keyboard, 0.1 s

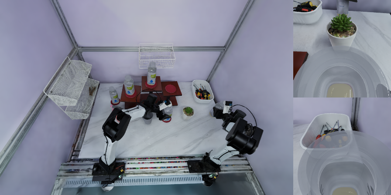R 562 779 506, 2 35 93, 100 1 -3, 58. L 164 772 470, 88 47 8, 10 -2 -99, 91. Camera 883, 1 79 62, 100 -1 0

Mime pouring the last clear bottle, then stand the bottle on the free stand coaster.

R> x41
